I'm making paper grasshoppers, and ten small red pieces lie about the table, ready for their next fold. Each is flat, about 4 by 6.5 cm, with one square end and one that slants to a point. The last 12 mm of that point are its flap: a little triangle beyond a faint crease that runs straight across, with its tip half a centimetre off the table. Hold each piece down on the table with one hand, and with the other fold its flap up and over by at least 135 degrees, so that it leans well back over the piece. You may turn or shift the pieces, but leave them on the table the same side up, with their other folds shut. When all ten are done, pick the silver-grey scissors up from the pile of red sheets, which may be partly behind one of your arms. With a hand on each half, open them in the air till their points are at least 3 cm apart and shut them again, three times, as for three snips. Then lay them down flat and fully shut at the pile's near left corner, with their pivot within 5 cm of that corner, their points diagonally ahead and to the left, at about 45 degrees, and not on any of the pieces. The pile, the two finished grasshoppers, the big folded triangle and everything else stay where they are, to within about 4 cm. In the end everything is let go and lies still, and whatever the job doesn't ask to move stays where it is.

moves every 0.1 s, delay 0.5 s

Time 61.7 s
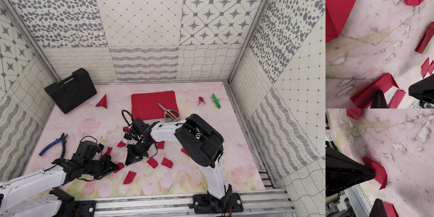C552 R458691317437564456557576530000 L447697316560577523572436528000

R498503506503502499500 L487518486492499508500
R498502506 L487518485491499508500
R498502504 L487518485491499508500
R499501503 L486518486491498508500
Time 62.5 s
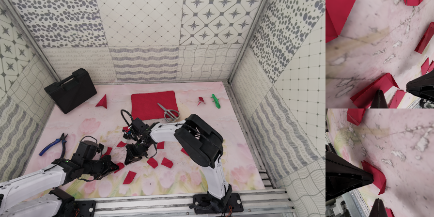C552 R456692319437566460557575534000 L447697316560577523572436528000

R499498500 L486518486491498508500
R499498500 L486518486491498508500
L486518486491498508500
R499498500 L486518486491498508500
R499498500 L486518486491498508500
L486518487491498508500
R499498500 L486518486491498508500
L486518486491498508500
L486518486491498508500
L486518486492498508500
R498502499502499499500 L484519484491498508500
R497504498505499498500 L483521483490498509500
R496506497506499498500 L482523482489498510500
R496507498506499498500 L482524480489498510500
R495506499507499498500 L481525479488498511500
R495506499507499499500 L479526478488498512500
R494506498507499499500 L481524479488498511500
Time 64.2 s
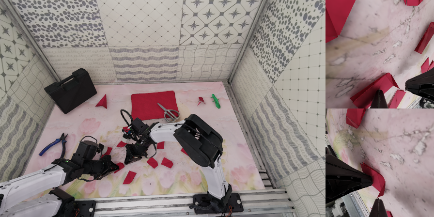C552 R456693319437567461558574534000 L447697316560577523572436528000

R494507498507499499500 L482523481489498510500
R496508498506499498500 L481524480489498511500
R498508499505500498500 L480525479488498511500
R500510499505500497500 L481524480489498511500
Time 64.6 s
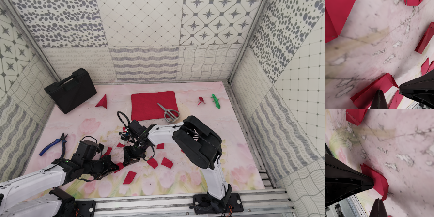C552 R454693317439570463558572539000 L447697316560577523572436528000

R501512499504500496500 L482522482489498510500
R503514499504500495500 L481524480489498510500
R505515499503501495500 L480525479488498511500
R506514500503501495500 L481524480489498511500
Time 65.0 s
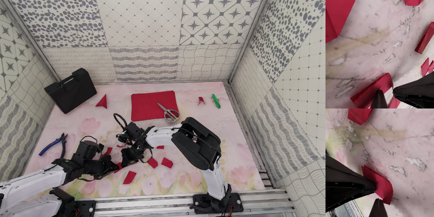C552 R453694316440572465558569543000 L447697316560577523572436528000

R506514500502501495500 L482523481489498510500
R502501502498500502500 L485519484491498508500
R499489504494499508500 L488515488493499506500
R499489505494499508500 L489515488493499506500
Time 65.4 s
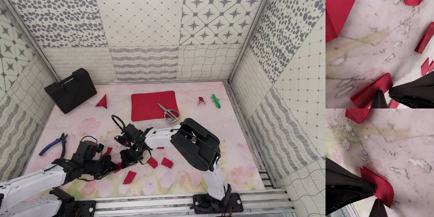C552 R452695315441574468559567546000 L447697316560577523572436528000

R499478503490502506516 L494493494496500503500
R500468502488504503516 L500472501500500500500
R500471500490504501513 L500474500
R502478499493503501500 L501481502
R504485499496502501500 L498495499497500501500
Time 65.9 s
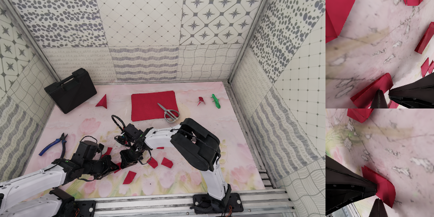C552 R452695315440572466557569545000 L447697316560577523571436528000

R504488500497501501500 L497502497496500502500
R503488501
R503488502 L500497501
R501488503 L500496502
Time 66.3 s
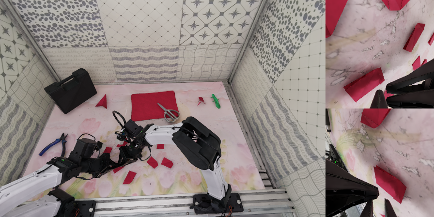C552 R451690316438568461557573537015 L447691317560576525571435527000

R500491502 L501496502
R500496501
hold
hold
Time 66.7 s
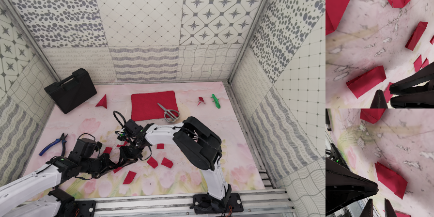C552 R451689315438568460558574534015 L447692316559578523572437529000

hold
hold
R507498493502497498484 L504495489500497501516
R515496486503494496484 L506491477499492502516
